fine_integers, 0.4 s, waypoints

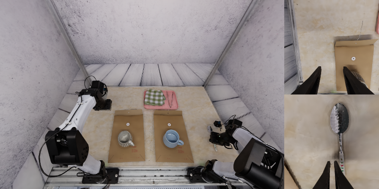R 193 -414 28, 20 5 -98, -23 -97 -10, 8. L 366 311 180, 33 0 -94, -1 -100 0, 50. Camera -61 60 802, 66 0 -75, 0 -100 -1
19252,-41364,2768,-30279,3614,-2941,807,36605,31058,17975,-30949,148,-5264,4971

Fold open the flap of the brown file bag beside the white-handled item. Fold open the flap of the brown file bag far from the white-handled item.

24158,-37982,12846,-30766,1301,-4409,3966,36606,31080,17949,-30934,74,-5222,5038
